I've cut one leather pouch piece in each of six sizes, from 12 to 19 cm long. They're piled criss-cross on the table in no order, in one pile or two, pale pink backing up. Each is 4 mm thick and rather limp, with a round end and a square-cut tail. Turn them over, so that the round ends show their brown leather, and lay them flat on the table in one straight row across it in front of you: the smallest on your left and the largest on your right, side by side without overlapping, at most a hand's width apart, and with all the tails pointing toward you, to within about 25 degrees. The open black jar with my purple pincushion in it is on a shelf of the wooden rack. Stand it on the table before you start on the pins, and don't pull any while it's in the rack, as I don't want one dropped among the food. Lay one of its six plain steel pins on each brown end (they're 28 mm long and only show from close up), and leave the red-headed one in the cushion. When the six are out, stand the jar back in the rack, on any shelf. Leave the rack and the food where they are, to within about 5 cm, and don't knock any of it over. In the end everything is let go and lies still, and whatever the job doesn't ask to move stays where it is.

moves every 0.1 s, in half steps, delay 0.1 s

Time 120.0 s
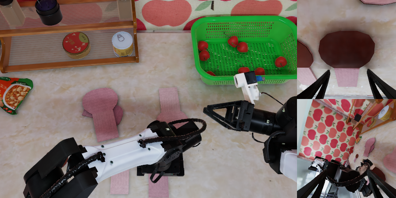C561 R534653328403501525511591540094 L507708304500600500600500500085

L493394496500500500507
L487384495500500500507
L465408505499496502500
L445438518496494502500
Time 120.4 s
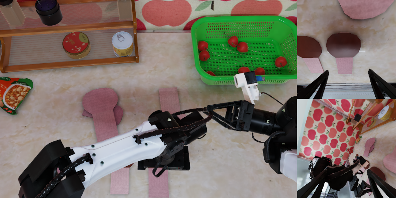C561 R534653328403501525511591540094 L508695306502600501600498500091

R484500495502496501500 L412474543495488504500
R467500492502490501500 L391496566495484504500
R431502482500478500500 L374508579495482504500
R400502476498470499500 L372512587499484502500
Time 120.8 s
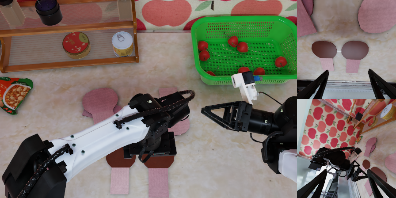C561 R531653327402500522509591541094 L496692314500600499600500509091

R389502476498468499500 L379512591501484498500
R392506478498470499500 L382512593505486496500
R426512488496482500500 L400508582505490496500
R455512497497492498500 L413508572505492496500
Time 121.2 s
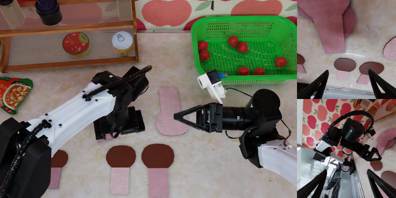C561 R513652322400500501500590543094 L475695330499600498597502523091

R482508503 L442508547
R493504508 L462510533501500498500
R495506504 L484510519
R496508502 L496508511
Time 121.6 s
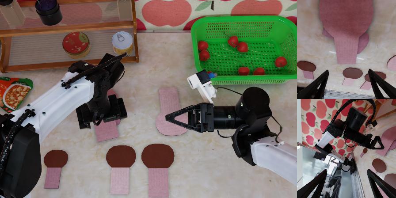C561 R510652321400500499499590543094 L465695337500600500596500527091

R496508502 L499508506
R496508502 L499506506
R496508502 L499506506
R497506501 L499506506
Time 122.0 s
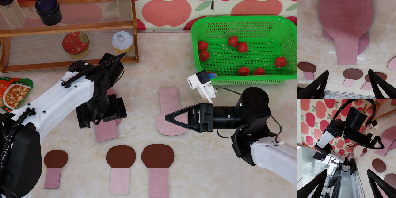C561 R510652322400500499500591542094 L465695338500600500596500527091

R499504502 L500504504
L500502504
hold
hold
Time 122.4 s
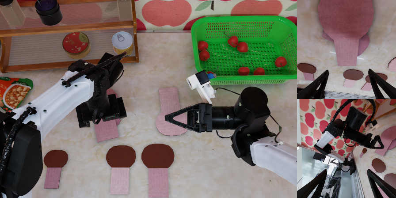C561 R509653322400501500500591542094 L465696338500600500596500526091

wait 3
L498512499
L497524501
L497546501
L493568496
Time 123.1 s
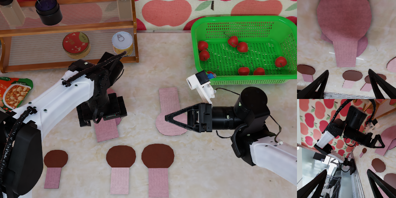C561 R509653322400501500501591542094 L465697339501600501596499526091

L492572493
L496564495
L498546499
L499536497
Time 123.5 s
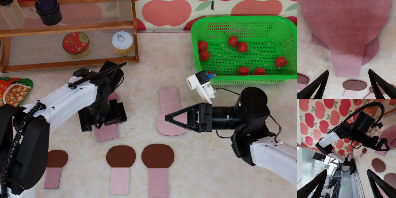C561 R509653322400501500501591542094 L464706339500600499596500526091

L497530493
L496528488
L495520485
L493516484
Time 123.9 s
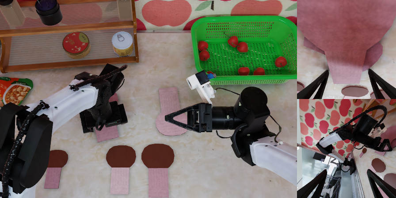C561 R509653322400501500501591542094 L464710339501600501596499526091

L493512484
L493510484
L493510484
L493510484
L493510484496500502467
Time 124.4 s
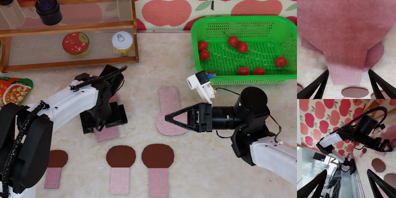C561 R509653322400501500501591542094 L465710339501600501596498526091

L493510484496500502467
L497508486497500501482
L498508487497502501491
L498508487497502501491
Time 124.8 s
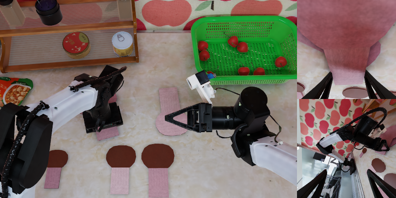C561 R509653322400501500501591542094 L464710339500600501596500526068

L498508487497500501491
L498508487
L498508487
L498508487
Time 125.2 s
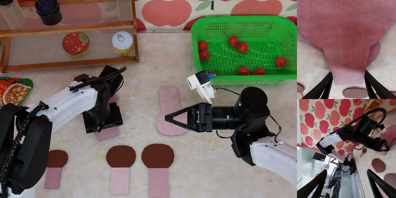C561 R509653322400501500501591542094 L464710339500600502596499526068

L498508487
L498496487
L498484487
L498452487
L501422487498500499490
L512390484506498485490
L524366484516496473490
L540370472529494452490
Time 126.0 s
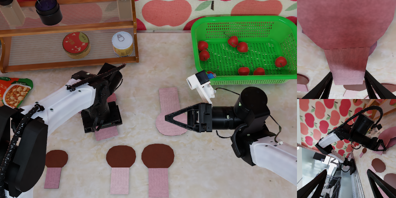C561 R509653322400501500501591542094 L464704338503600501596497526068

L550394460532492438490
L567412449538496416490
L589408460547500398490
L607392468556512382490
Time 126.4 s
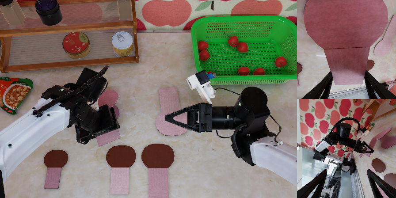C561 R509653322400501500501591542094 L469691327531594514591467526068

L620372478563522375490
L626358480565538376490
L625348474568550378490
L615342471570560390490
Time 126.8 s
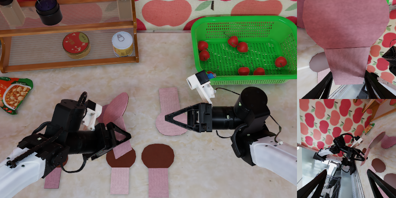C561 R509653322400501500501591542094 L481683318574561526561422510068

L605338460571564400490
L590352458567562419490
L573368452560558434490
L550388460552544452490
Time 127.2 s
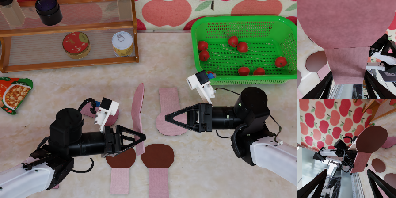C561 R509653322400501500501591542094 L494673315595525518528405484068

L530408465542532465490
L518428474531520475490
L513448482522514483490
L510460487516510489490
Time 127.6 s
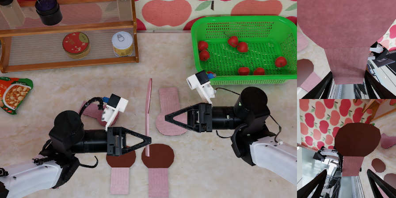C561 R509653322400501500501591542094 L499663311600505504506407465068

L508468491512508491490
L508470491511506493490
L507470492511506493490
L508474495511504493490
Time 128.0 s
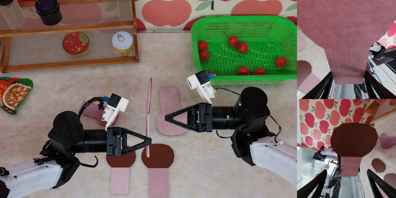C561 R509653322400501500501591542094 L499662310600503502504407463068

L505478499510504494490
L503482499507502497490
L502492501
hold
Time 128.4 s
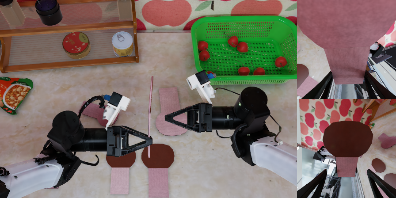C561 R509653322400501500501591542094 L500659310600501500500409459068

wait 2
R489498498499502502500
R480496498
R466492498498504503500
R456490499496506502500
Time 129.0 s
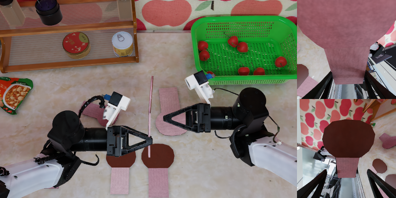C561 R508653321400500499500591542094 L500659310600501500500409459068

R460490504498508503500
R469490509499508502500
R477496512499508502500
R477498512500508500500
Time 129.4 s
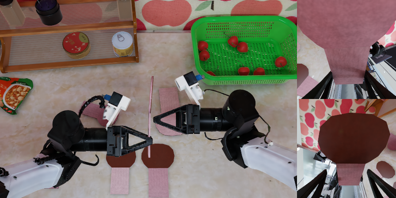C561 R502651320400499500499591541094 L500659310600501500501409459068

R477504507
R480506507
R486510508
R491512507
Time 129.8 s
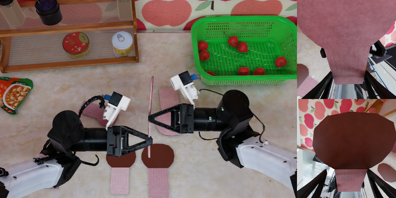C561 R498652321400499501500591540094 L500659310600501500501409459068

R494508506500504500466
R496502502502502501466
R496500502503502499482
R497500501504502500492
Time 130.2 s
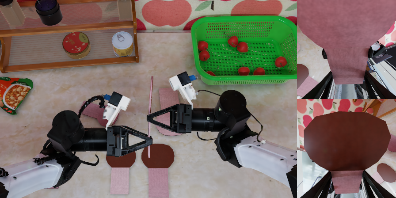C561 R498653322400500502500592539068 L500658310600501500501409459068

R497500501504502500492
R497500501504502500492
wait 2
L500500500500500500524
L500500500500500500524
L500500500500500500517
